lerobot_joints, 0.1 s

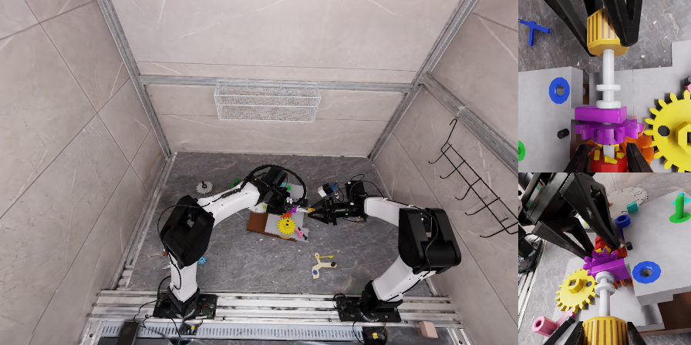R joints 2 98 51 -25 -70 -48, 305 -137 129, 7 94 -32, 90 -20 -38, 32. L joints -41 106 82 -33 16 63, 324 -39 137, 20 -55 -81, -91 21 -36, 32. Camera -119 83 849, 65 -1 -76, 1 -100 3
{"right_j1.pos": 2.4, "right_j2.pos": 98.1, "right_j3.pos": 50.8, "right_j4.pos": -25.4, "right_j5.pos": -69.9, "right_j6.pos": -47.5, "right_grip.pos": 34, "left_j1.pos": -40.6, "left_j2.pos": 106.4, "left_j3.pos": 81.6, "left_j4.pos": -33.5, "left_j5.pos": 15.9, "left_j6.pos": 62.6, "left_grip.pos": 34}

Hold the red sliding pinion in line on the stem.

{"right_j1.pos": 2.0, "right_j2.pos": 98.4, "right_j3.pos": 51.0, "right_j4.pos": -25.9, "right_j5.pos": -69.9, "right_j6.pos": -48.8, "right_grip.pos": 51, "left_j1.pos": -40.7, "left_j2.pos": 106.3, "left_j3.pos": 82.4, "left_j4.pos": -34.4, "left_j5.pos": 15.9, "left_j6.pos": 62.6, "left_grip.pos": 33}
